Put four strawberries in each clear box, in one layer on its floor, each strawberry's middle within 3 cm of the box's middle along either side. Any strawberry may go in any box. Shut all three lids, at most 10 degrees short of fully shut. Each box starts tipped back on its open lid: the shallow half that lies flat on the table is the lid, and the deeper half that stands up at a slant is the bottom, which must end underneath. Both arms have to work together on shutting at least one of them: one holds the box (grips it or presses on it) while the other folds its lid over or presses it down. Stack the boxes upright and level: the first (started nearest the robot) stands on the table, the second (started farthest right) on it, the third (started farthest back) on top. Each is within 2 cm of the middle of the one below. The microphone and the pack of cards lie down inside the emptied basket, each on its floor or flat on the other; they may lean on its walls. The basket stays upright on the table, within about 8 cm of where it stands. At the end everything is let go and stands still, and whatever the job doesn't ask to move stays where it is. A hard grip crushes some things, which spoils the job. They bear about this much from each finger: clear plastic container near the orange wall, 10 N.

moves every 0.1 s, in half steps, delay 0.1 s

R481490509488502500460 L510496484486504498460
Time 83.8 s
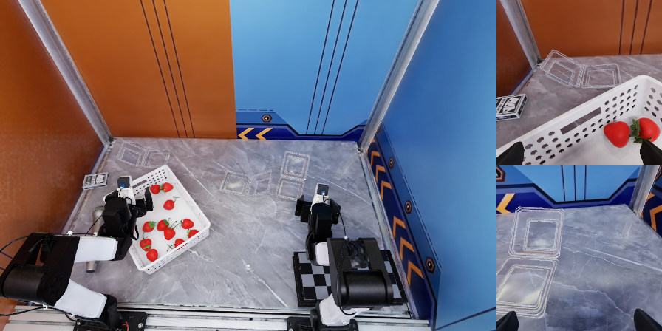C550 R561708383518535592598499481094 L399700388481525595598512516094

R460480516476502502460 L520490469473510498460
R439462527466506503460 L526482458463514495477
R432450530462508504471 L532484457457516494500
R457478512464512501480 L527510464457514496500
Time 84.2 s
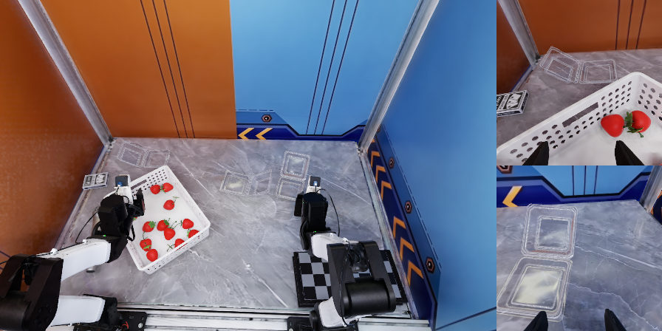C550 R553703387516543589599498484040 L400695385484532593599512512053

R462502500454514501494 L529532453449514497500
R459516496445516498500 L530534445445516496500
R462510500457514498500 L526516454457512496500
R456508500455512498500 L526498454459512494500
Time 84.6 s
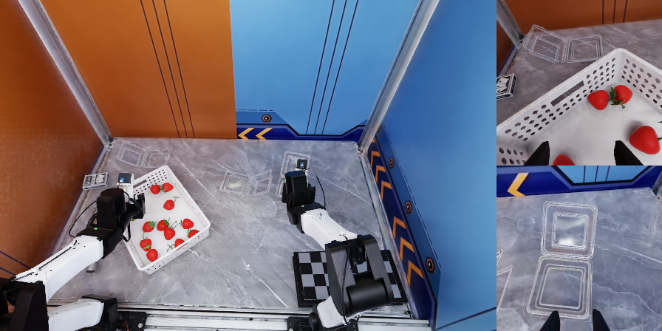C550 R543699392517559579598496482027 L404695380491551586599512503052

R455516497449514497500 L528500445455514495500
R439514509443514498500 L533498438448516493500
R432510508443514498500 L534494432447518494500
R462516487455514497500 L526502444459514496500
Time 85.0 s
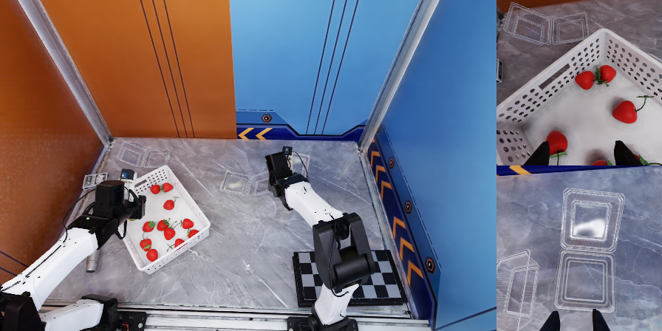C550 R532698398518574565598493481027 L408693375498566575599510494052

R474524477457512496500 L522508442459512496500
R478526473457512496500 L520512444461510496500
R466518491461510498500 L521502452463510495500
R468514489469506498500 L517498463471508496500
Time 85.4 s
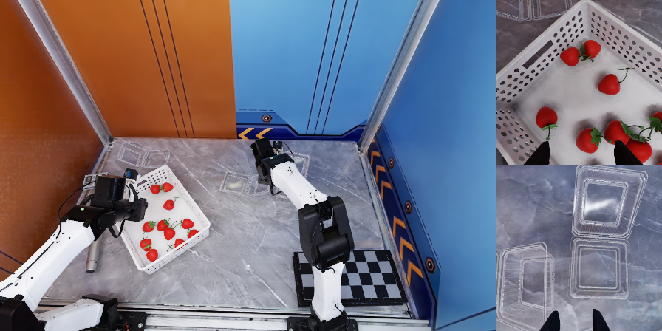C550 R526700400521585549597488478027 L411692369503578562599507487052

R475514479471506498500 L515500463473508498500
R483512478475506498500 L513502464475506498500
R482508487480506499500 L513498468479506497500
R482510487480504499500 L512496474481506497500
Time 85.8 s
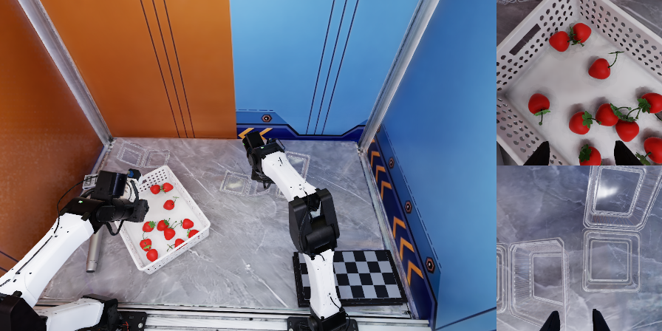C550 R521702401522589539596486478027 L413692365506585553598504483052

R484510486482502499500 L513496476483506496500
R484508488482502499500 L513496476484506498500
R484508488482502499500 L513494476484506498500
R486506488486502498500 L509494480488504498500
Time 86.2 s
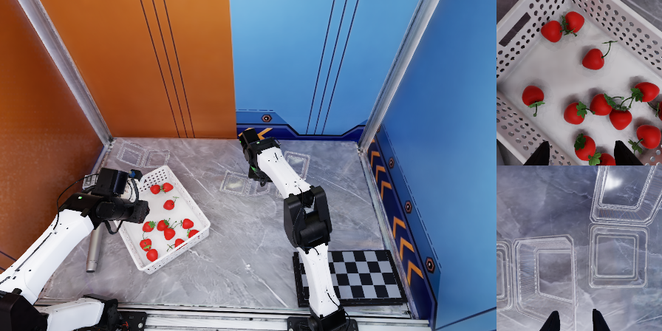C550 R519702402522592533596485478027 L414691363507588547598502481052

R491506483490502498500 L506494485490502498500
R497506480492502497500 L504498487492502499500
R498502486493502497500 L505496491
R498502488493502497500 L503494493
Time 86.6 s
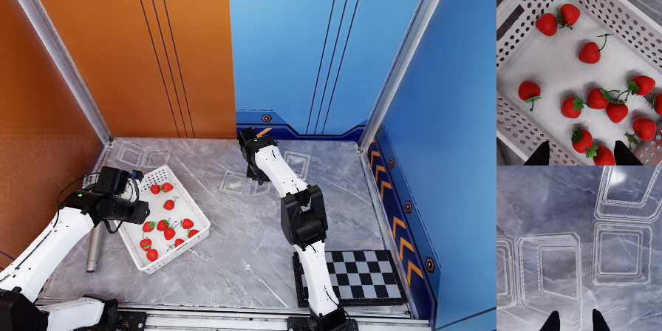C550 R518703402522593530596485478027 L415691361508590544598501480052

R498502488495502497500 L503494493
R499502492 L503496495
R499502494 L501498496
hold
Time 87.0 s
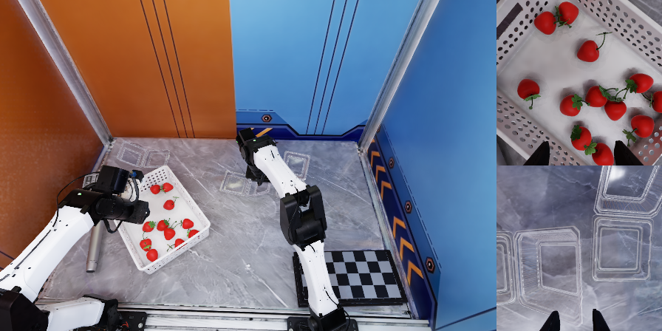C550 R517703400522593529596484478027 L415691361509590543598501479052

hold
hold
R503498504
R501496504
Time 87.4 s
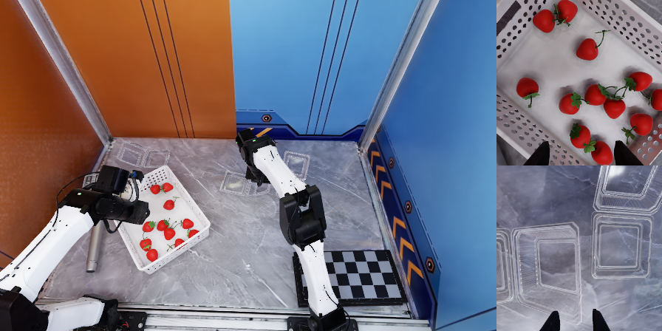C550 R517704400523593528596483478027 L415691360509590542598500479052

R503498504
R501498504
hold
hold
R508518515500496500500 L512504498492488497500
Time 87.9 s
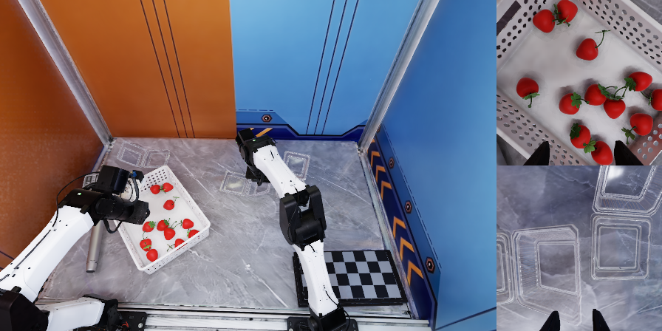C550 R517703400523593528596483477027 L415691360509590542598500479052

R519536530500494500500 L525508494481474495500
R522556537500494500500 L533512489471464494500
R526572537 L530516483467456495500
R522558523 L523518476465452495500
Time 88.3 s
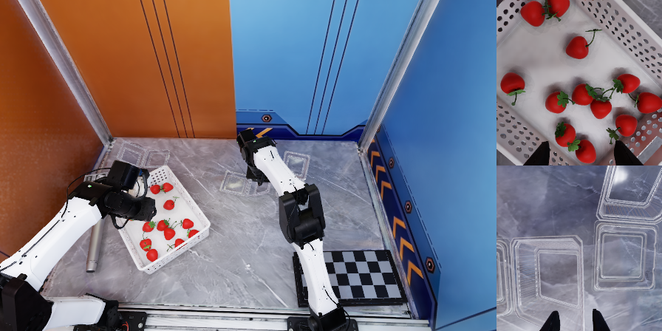C550 R518707403523593529596483478027 L421691361509593535599495487052

R512536512 L520518473463450497500
R503514508 L522518470461448498500
R501504506 L524518470461448498500
R504506501 L524518468461450496500
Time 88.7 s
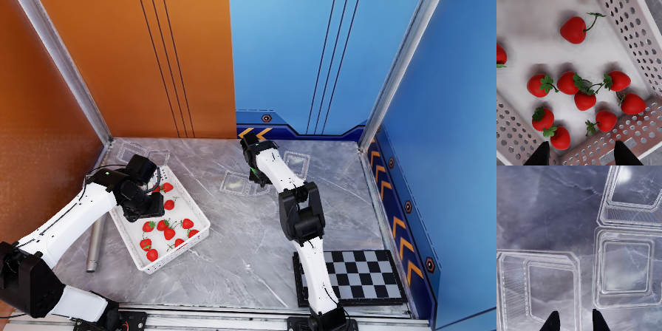C550 R520713405523593529596482479027 L427693360506598521599491510052

R504506499 L525518466459450496500
R504506497 L525518464459452496500
R504502499 L529518463457452496500
L525520462457452496500
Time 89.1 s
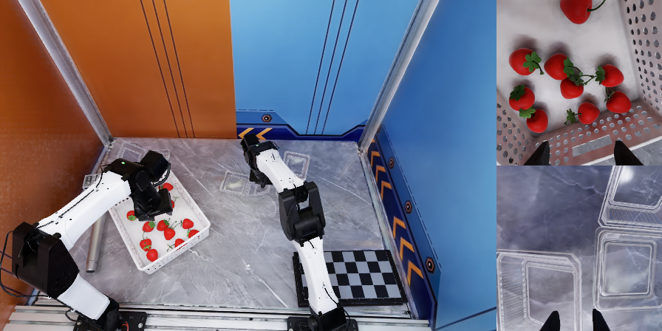C550 R520714405523593529596482480027 L432695359507600506594491533052

R500496500 L525520462457452496500
R498496498 L521524463457456496500
R498496498 L518526461459458496500
R498494498 L518538461468470501500
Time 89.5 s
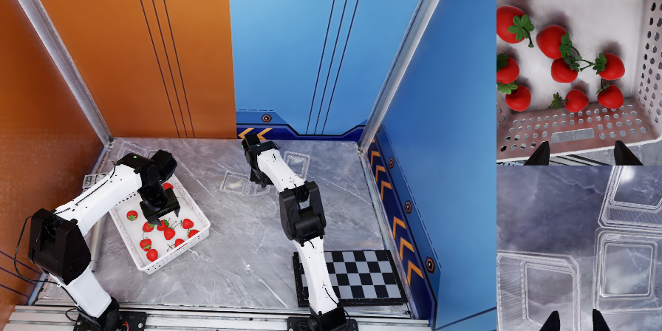C550 R521714406523593528596483480027 L437698357511599491584495553052

R500494500 L515546461476482503500
R500494500 L511550464482490505500
R500494500 L504542471484494504500
R500494500 L499540478489496506500
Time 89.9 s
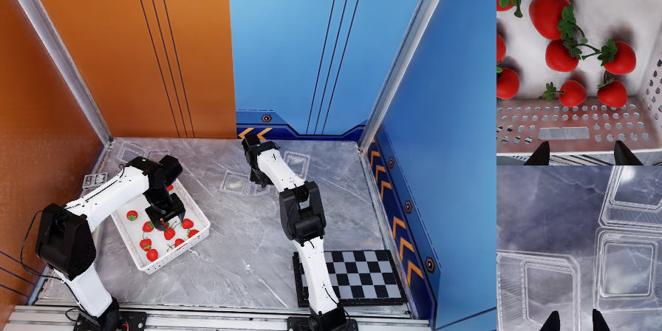C550 R521714406522593528597483480027 L440703354513598484579499561052

R500494500 L497536480491498505500
R500494500 L495538477489498506500
R500494500 L493536477489498506500
R500494500 L493534479489498506500
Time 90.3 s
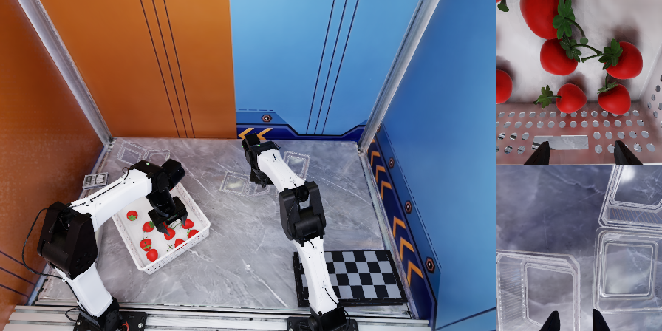C550 R521714406522593528597483480027 L441707353513598483579500562052

R500494500 L493534477489498506500
R500496500 L493534477489498506500
R500496500 L492530475489500508500
R500496500 L491524477489500506500
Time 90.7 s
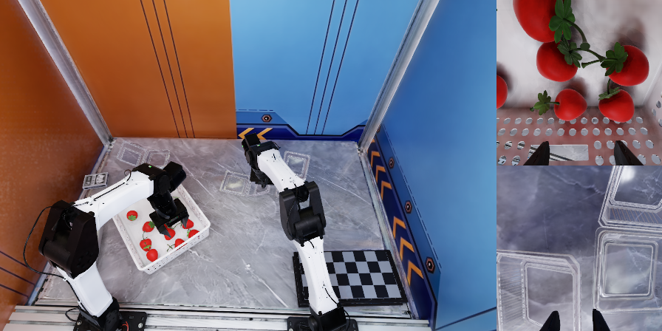C550 R521714406522593528597483480027 L441710353513598483578500562052

R500496500 L491520477491500505500
R500496500 L489518477491500505500
R500496500 L489516477489498508500
R500496500 L489514477489498508500
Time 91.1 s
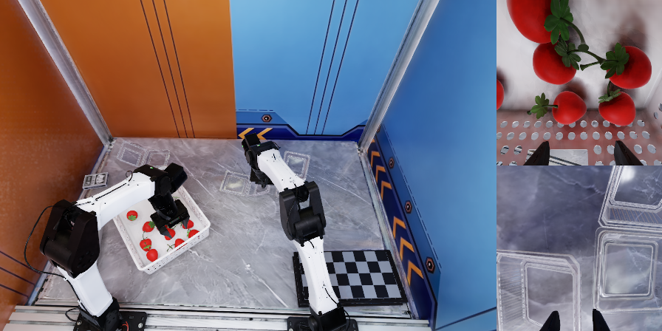C550 R521714406522593528597483480027 L442711353513598483579500562052

R500496500 L489512477489500508500
L489512477491500505500
L489508481493500505500
L492504487494500503500
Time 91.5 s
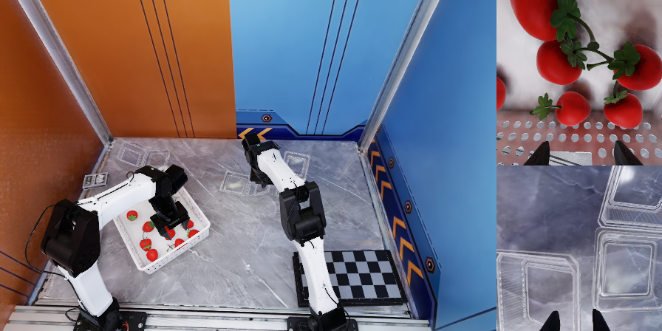C550 R521714406522593528597483480027 L441712351512597480578503562052

L495498495
hold
hold
hold
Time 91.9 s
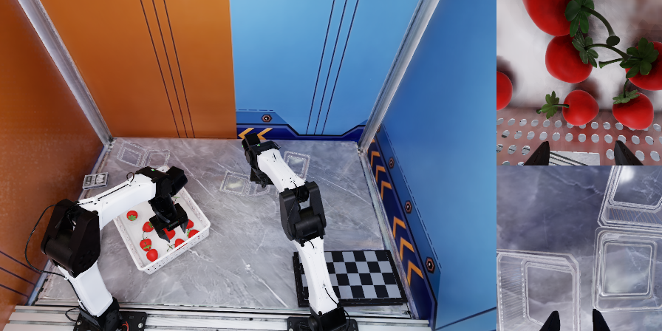C550 R521714405522593528597483480027 L440713350511597478578505562052

hold
hold
R500500500500500500479 L504514497
R500500500500500500479 L505530495
R500500500500500500491 L507554491
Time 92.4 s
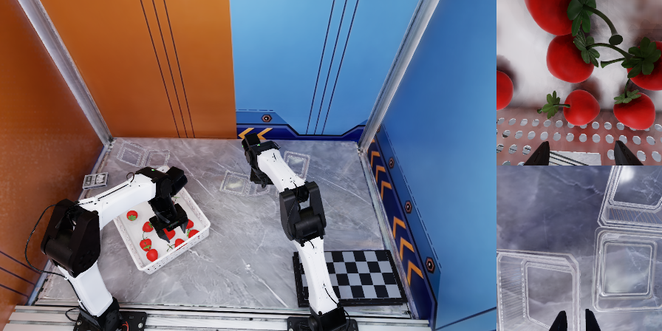C550 R521714405522593528597483480011 L440713349511597478578506562052

L511566492
L516566498
L517560504508498497500
R498480488499490506500 L516538512508498497500
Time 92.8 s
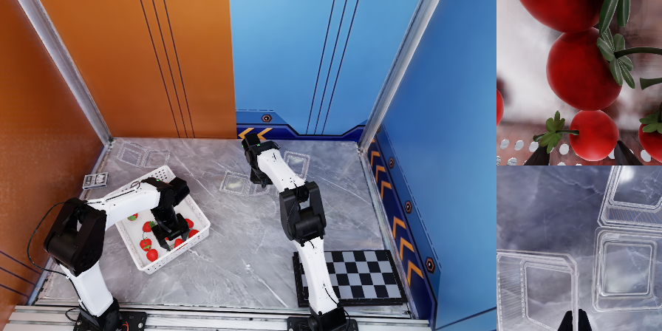C550 R521714405522593528597483480005 L440723345509596475579508561052

R497462476496480511500 L512522514508498497500
R499456454492468517500 L511510517508498497500
R505460441491460524500 L510506513506498497500
R511490424488454526500 L507504509
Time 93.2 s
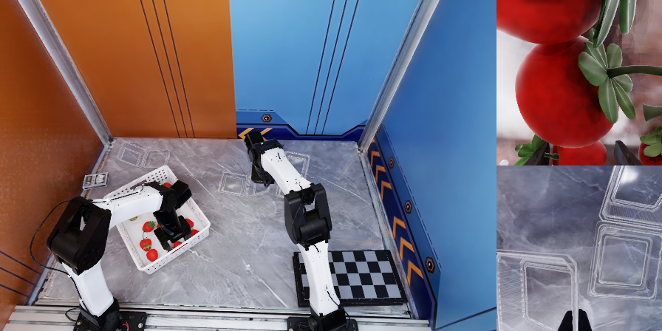C550 R521707401515595529599488489005 L441726346510597477578507562052

R511512424488450528500 L505504505
R501522449491460522500 L505504505
R495526452493460523500 L502504502
R494526448496458525500
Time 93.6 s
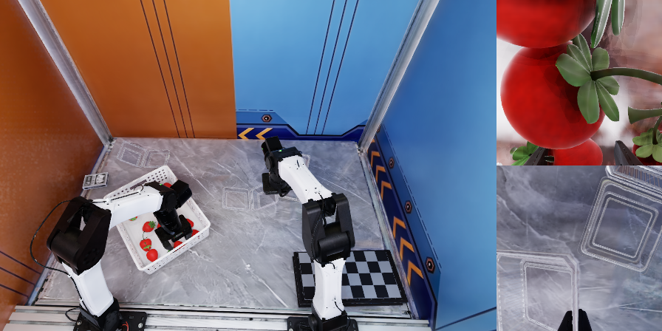C550 R525706388500597523600498508005 L442726347511597478578505562052

R497522452495466521500
R496514448497464523500
R490516443498458527500
R488520447495464523500
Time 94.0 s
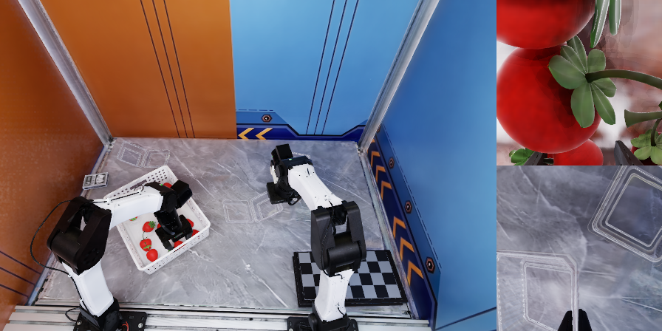C550 R527708379488597519597508523005 L442726347511597479578505562052

R483520440493462523500
R476520435494460525500
R479522438493466521500
R474520433493464523500
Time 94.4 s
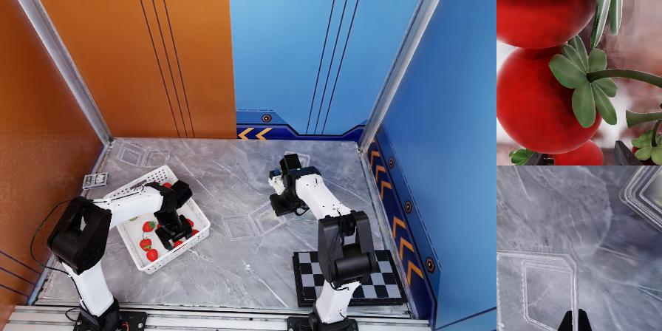C550 R526710369476596513591517539005 L442726347511597479578505562052

R467520428492462525500
R470520432491466524500
R465518428492466525500
R458518423490464526500
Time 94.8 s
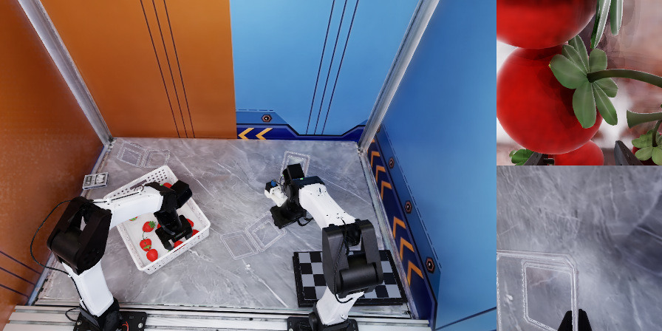C550 R523711359467594506582526552005 L442726347511597479578505562052

R458520423489466524500
R454518420488464526500
R449518413488462526500
R451518416487464524500
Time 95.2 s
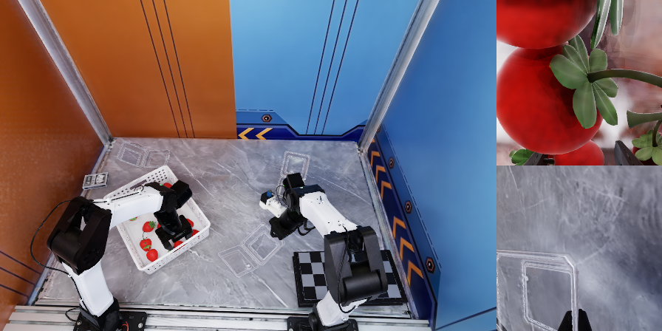C550 R520713349458591498571534562005 L442726347511597479578505562052

R455524426489468524500
R461528439489472522500
R466532444491476520500
R471526456492480517500
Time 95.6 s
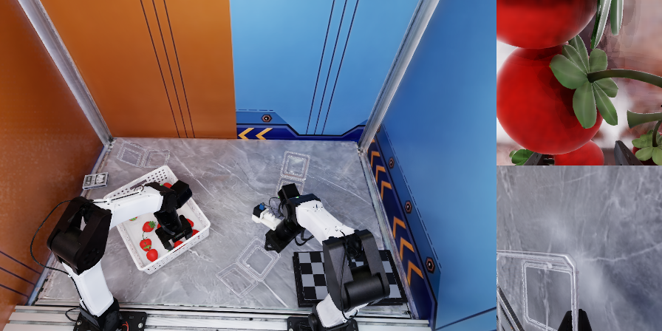C550 R515716340453587488558541570005 L442726347511597479578505562052

R477528467492486515500
R481528479494490513500
R483530482494494511500
R485532482491496509500
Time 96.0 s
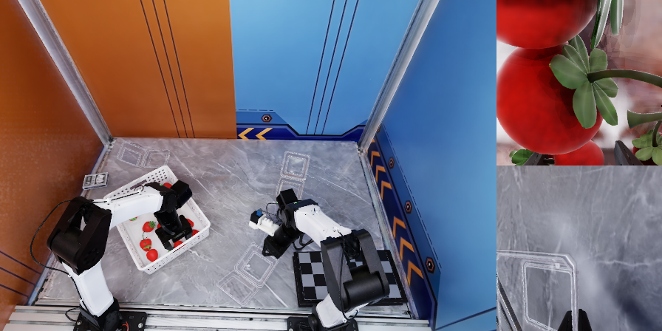C550 R513719337450586486553543573005 L442726347511597479578505562052

R487534480489496508500
R487536480489496506500
R487536480489496506500
R487528480489496506500
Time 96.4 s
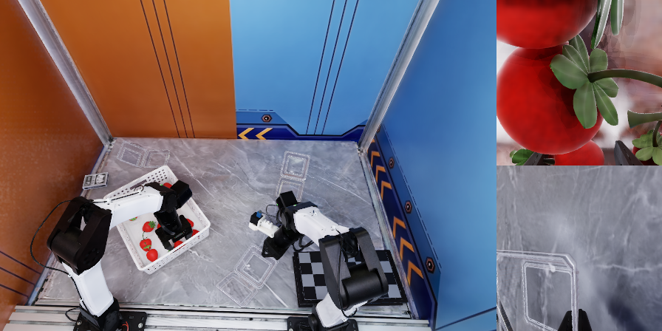C550 R513721337450585487552542574005 L442726347511597479578505562052

R489524479489496506500
R491520479489496506500
R491518477487496506500
R490520475487496506500
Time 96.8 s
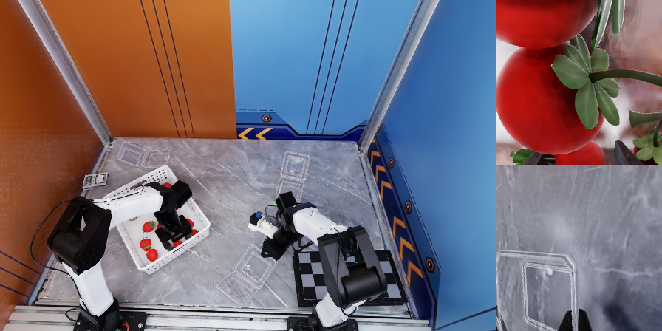C550 R512722337449585487552542574005 L442726347511597478578505562052

R490520475487496506500
R493516479488498504500
R494506487494498503500
R495500497
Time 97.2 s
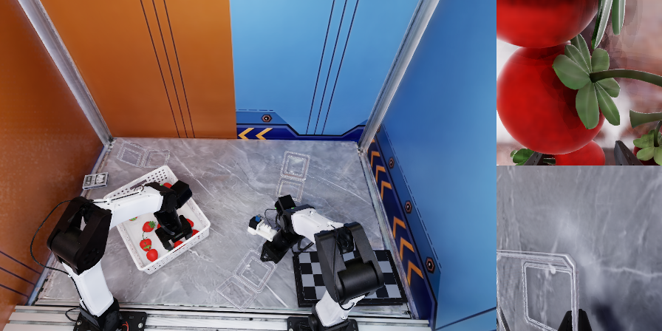C550 R512725335448584482551546573005 L442726347511597478578505562052

hold
hold
hold
hold
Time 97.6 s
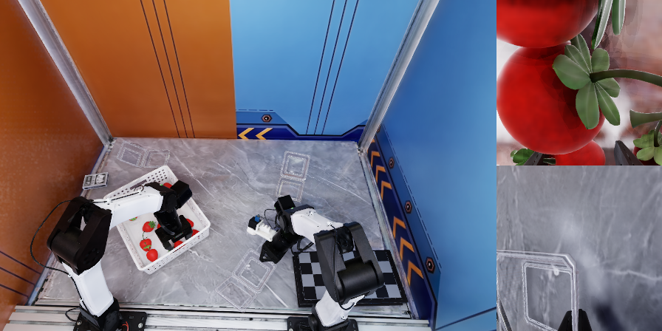C550 R511725334447583482550547573005 L442726347511597478578505562052

R508500497 L500500502500500500476
R513500494 L500500502500500500476
R513500494 L500500500500500500488
R515498494 L500500502500500500492
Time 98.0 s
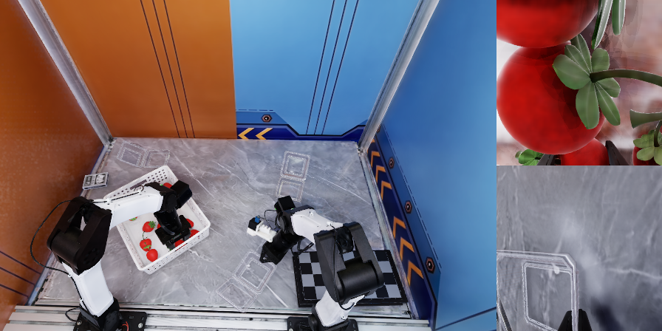C550 R511725334448583481549547573005 L442726347511597478578505562037

R519496495 L500500502500500500492
R518494497 L500500502500500500492
R516494498
R512494498
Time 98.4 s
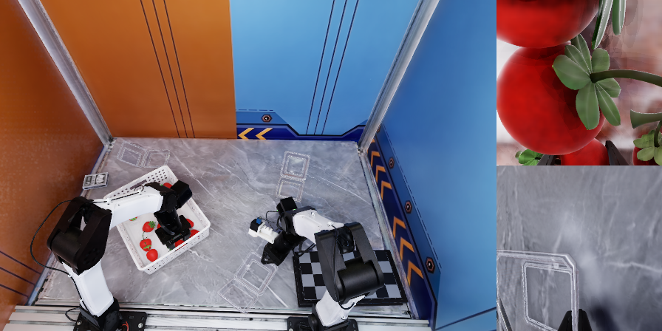C550 R512725333447583481548548573005 L442726347511597478578505562037

R512494498
R512494498
R512494498
R510494499
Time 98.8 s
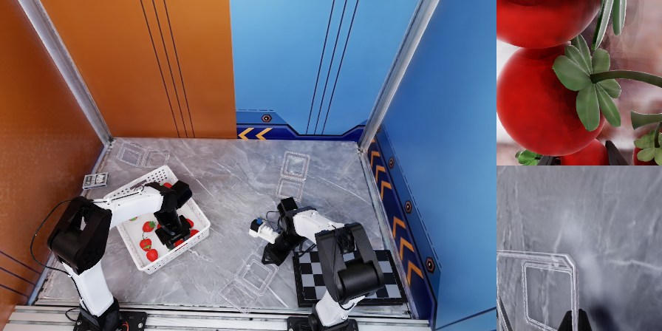C550 R513725333447583481548548573005 L442726347511597478578505562037

R506496501
R504500501
hold
hold
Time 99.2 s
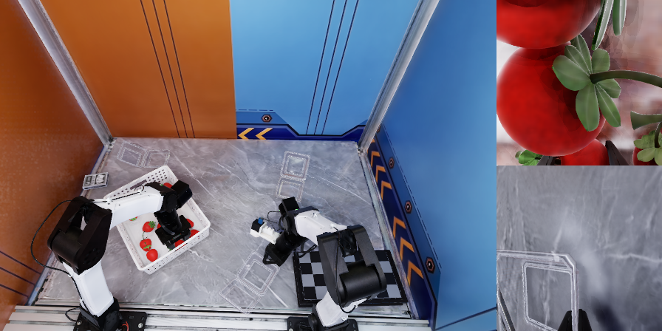C550 R514725332448583481549547573005 L442726347511597478578505562037

hold
hold
hold
R500500500500500500518 L499482504
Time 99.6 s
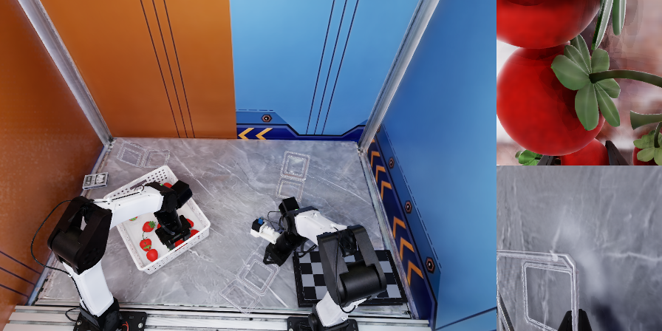C550 R514725333448583481549547573005 L442726347511597478578505562037

R498500502500500500518 L497464508
R498500502500500502511 L497438508504504499490
L497420508506508497490
L495404505508512497490
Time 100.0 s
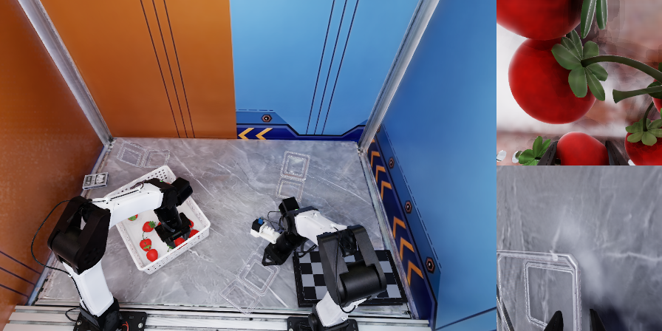C550 R514725333448583481549547573022 L442722348510597477579506562037

L492390503509514495490
L490388503512514496490
L505394495512516496490
L518400485512518496490
